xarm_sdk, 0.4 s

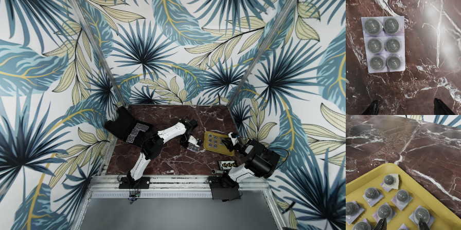R 291 -381 73, 74 51 -43, 57 -82 -1, 34. L 253 -66 82, -12 -18 -98, -90 44 3, 61. Camera -103 63 900, 62 -2 -78, -1 -100 2
right.set_servo_cartesian([290.6, -380.7, 73.2, -178.4, -64.4, 33.0])
right.set_gripper_position(313)
left.set_servo_cartesian([252.9, -65.7, 81.7, 178.1, -12.5, -115.9])
left.set_gripper_position(562)

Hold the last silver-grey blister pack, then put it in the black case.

right.set_servo_cartesian([290.6, -380.5, 73.2, -178.2, -64.4, 32.9])
right.set_gripper_position(314)
left.set_servo_cartesian([256.2, -100.8, 66.0, 179.0, -13.5, -114.3])
left.set_gripper_position(564)
